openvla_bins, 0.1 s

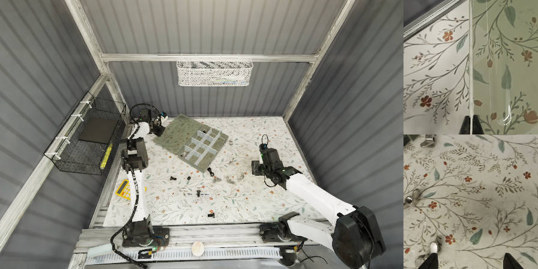R 295 160 859, -2 0 100, 100 -3 2, 58. L -263 -29 1106, 29 9 95, 83 48 -30, 3. Camera 880, 0 -63 -77

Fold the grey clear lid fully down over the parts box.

128 128 128 128 128 128 159 129 123 120 135 121 134 0
